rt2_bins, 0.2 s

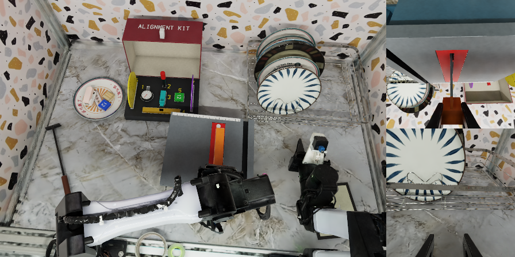R 351 -309 92, 97 -9 -24, -8 -100 5, 34. L 212 -32 198, 63 0 -77, 3 100 2, 22. Camera -7 22 887, 43 2 -90, 8 -100 1

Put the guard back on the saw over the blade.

0 128 128 128 128 128 128 160 128 127 124 125 127 127 255
